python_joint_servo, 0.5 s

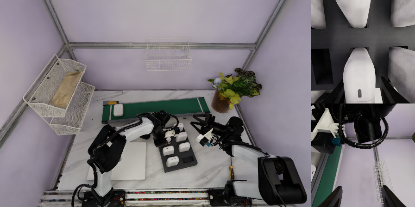R joints 1 77 26 51 -63 -89, 312 -143 229, 43 90 -1, 2 0 100, 61. L joints -42 109 77 -45 11 37, 277 12 61, 4 -29 -96, -99 -17 1, 47. Camera -119 70 887, 64 -2 -77, -2 -100 1
right.servo_j([0.015, 1.338, 0.460, 0.892, -1.100, -1.546])
right.gripper.move(0.061)
left.servo_j([-0.739, 1.900, 1.349, -0.793, 0.186, 0.639])
left.gripper.move(0.047)

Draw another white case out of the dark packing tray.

right.gripper.move(0.060)
left.servo_j([-0.738, 1.901, 1.342, -0.764, 0.170, 0.615])
left.gripper.move(0.044)
